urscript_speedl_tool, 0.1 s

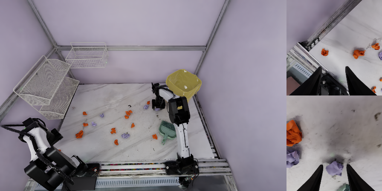R 133 875 569, -1 100 1, 100 1 2, 53. L -525 777 258, -15 98 13, 65 0 76, 52. Camera 897, 1 78 63, 100 -2 0

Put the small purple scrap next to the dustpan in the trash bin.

speedl(in_tool([0.003, 0.000, 0.000, 0.00, 0.00, -0.05]), a=5) # right
rq_move(127) # right
speedl(in_tool([0.000, 0.000, 0.000, 0.00, 0.00, 0.00]), a=5) # left
rq_move(112) # left
